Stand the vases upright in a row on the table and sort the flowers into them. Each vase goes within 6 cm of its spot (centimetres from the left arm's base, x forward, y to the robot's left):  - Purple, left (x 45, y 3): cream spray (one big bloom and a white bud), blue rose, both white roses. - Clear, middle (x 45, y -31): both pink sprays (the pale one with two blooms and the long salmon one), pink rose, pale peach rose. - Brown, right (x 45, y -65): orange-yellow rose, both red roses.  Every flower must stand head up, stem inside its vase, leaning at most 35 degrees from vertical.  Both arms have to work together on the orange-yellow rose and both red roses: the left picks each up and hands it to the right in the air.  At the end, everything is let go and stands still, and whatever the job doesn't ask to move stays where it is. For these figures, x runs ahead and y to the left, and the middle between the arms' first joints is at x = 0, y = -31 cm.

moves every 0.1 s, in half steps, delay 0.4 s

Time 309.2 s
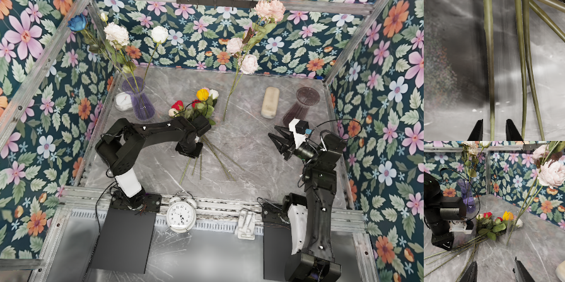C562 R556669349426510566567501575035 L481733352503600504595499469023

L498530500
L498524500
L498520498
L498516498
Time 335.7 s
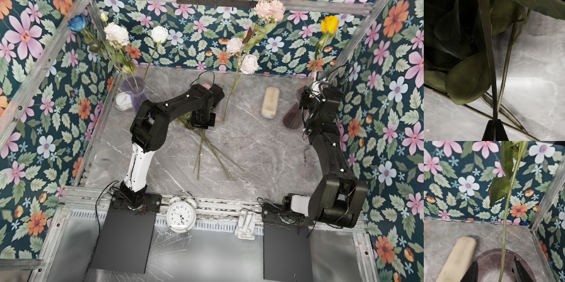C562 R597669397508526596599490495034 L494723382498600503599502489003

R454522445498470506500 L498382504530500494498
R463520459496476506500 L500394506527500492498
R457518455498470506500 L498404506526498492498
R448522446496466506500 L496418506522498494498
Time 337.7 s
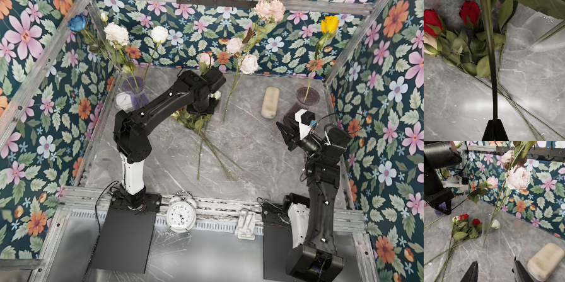C562 R562665356436510576576495564034 L494693383502596528599501489003

R487530483488490507500 L502504502
R487530485488490507500 L500504502
R485530485488490505500 L500504502
R487528487486490505500 L500504502
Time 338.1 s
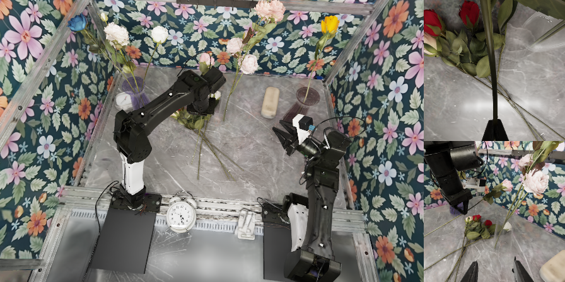C562 R559665352430509571571495570034 L494692383502596528599501489003

R491528491486494505500 L500504500
R494528494486494505500 L500504500
R496526496488496505500 L500506500
R496526498488496505500 L500506500
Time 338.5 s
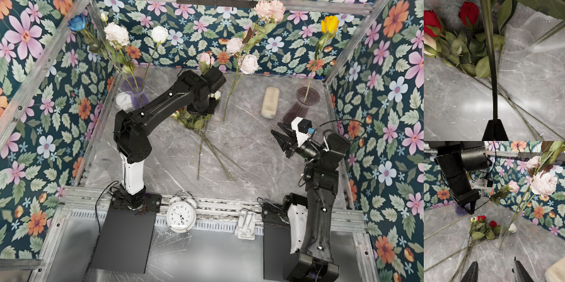C562 R557666350427508568568495573034 L494692383502596529599501489003

R498526500488498505500 L500506500
R498526502488498505500 L500506500
R498524502490498505500 L500504500
R498518502492500503500
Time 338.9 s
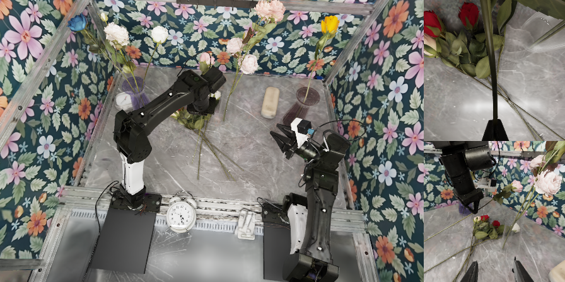C562 R557666349426508567567496574034 L494692383502596529599501489003

R498510500494500502500
hold
hold
hold
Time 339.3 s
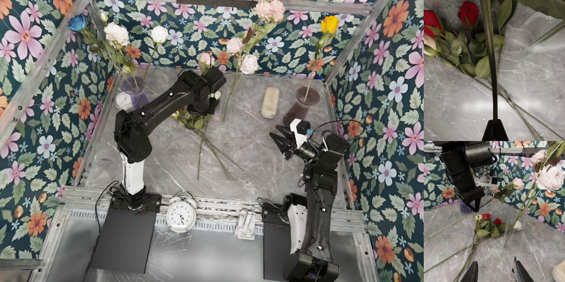C562 R556669349426510566566499575034 L494693383502596528599501489003

hold
L498486500504502498498
L496472502508504495498
L494438504519508491498
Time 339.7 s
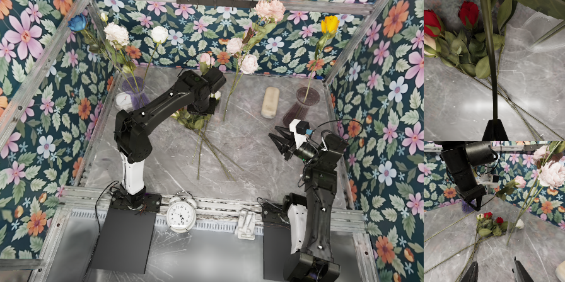C562 R556669349425510566566501575034 L494693383502596528599501489003

L492404507531514486498
L494374506543518479498
L495360508548522476498
L503372510551522478498
L513390513549522482498
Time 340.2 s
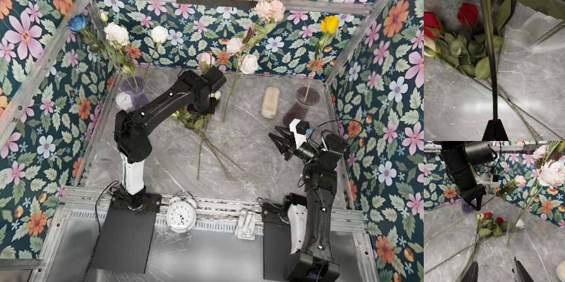C562 R556669349426510566566501575034 L494690384505595532599500487003

L523404514549522482498
L531404516551524482498
L537398515553524478498
L539386517556524476498
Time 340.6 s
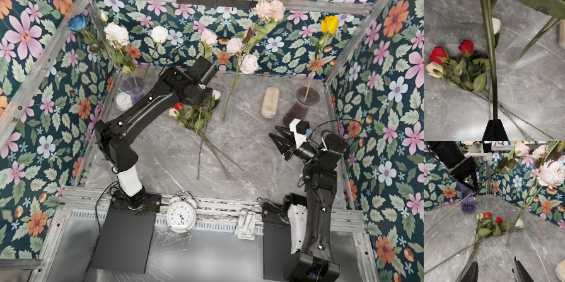C562 R556669349426510566567501575034 L494671385519584551597491478003

L541382519558524474498
L543380519558524474498
L545376519558524474498
L547370519560524472498
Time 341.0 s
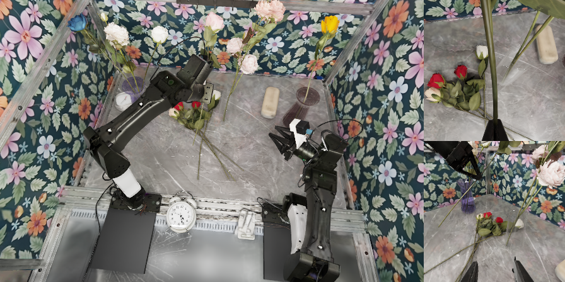C562 R556669349426510566567501575034 L498661387531571563593489466003

L545362517560526472498
L543356513560528470498
L537344515562528469498
L531340516562528469498
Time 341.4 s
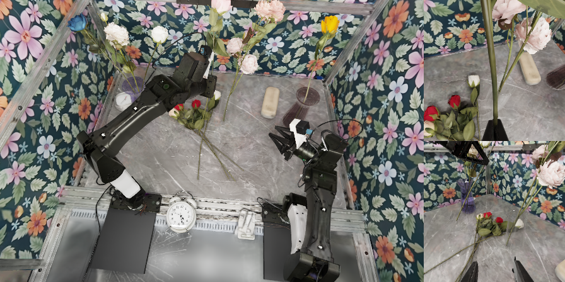C562 R556669349426510566567501575034 L504650392542552574589490456003

L532358528556524472498
L537378537548520474498
L536408527539516481498
L536444525527514488498
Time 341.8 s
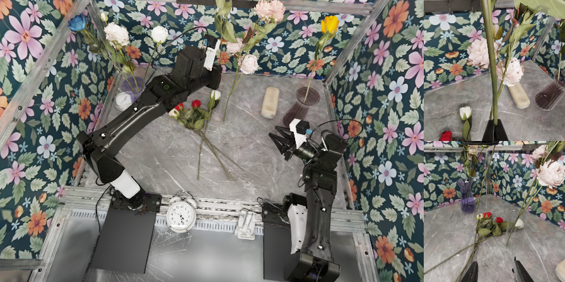C562 R556669349426510566567501575034 L510636395555531578583492445003

L530456520523510490498
L526454520521508488498
L519456519519508489498
L515454515519508491498
